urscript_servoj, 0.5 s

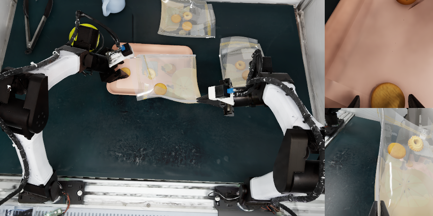R joints 0 93 57 -53 -70 -101, 270 -147 160, 1 94 -34, 98 6 19, 2. L joints -14 120 77 -22 32 50, 432 117 27, 23 -60 -77, -94 -35 -1, 55. Camera -23 -38 918, 33 1 -94, 3 -100 0
servoj([-0.0068, 1.6222, 1.0019, -0.9319, -1.2234, -1.7573]) # right
rq_move(249) # right
servoj([-0.2362, 2.1030, 1.3425, -0.3775, 0.5603, 0.8766]) # left
rq_move(106) # left

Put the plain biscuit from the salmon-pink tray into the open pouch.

servoj([-0.0068, 1.6222, 1.0019, -0.9319, -1.2203, -1.7576]) # right
rq_move(255) # right
servoj([-0.2250, 2.1263, 1.2842, -0.3164, 0.6087, 0.9071]) # left
